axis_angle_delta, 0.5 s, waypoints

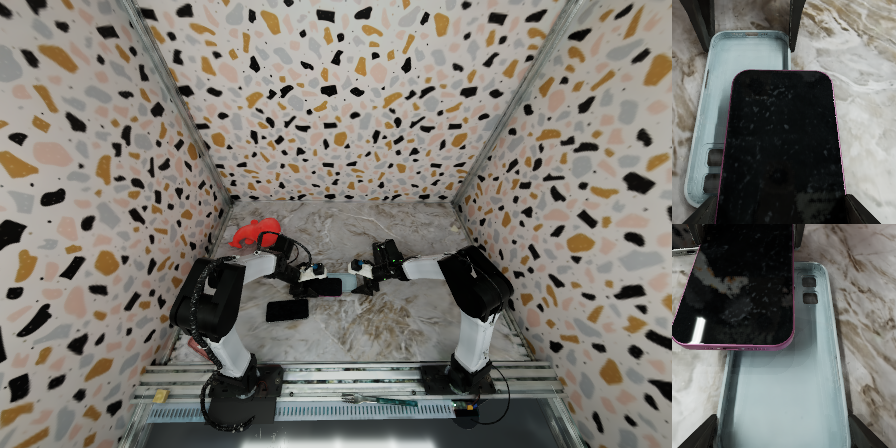R 307 -22 15, -1 80 -60, 100 -2 -3, 74. L 280 120 41, -4 -70 -71, -100 2 4, 71. Camera -54 61 794, 64 -2 -77, -1 -100 1

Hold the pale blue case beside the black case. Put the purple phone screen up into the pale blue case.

right position: 0.1 0.3 0.1; rotation: 0.71 -0.63 0.31 1.6; gripper: 5.6
left position: 0.6 -0.1 0.2; rotation: -0.17 -0.94 0.30 1.6; gripper: 5.6
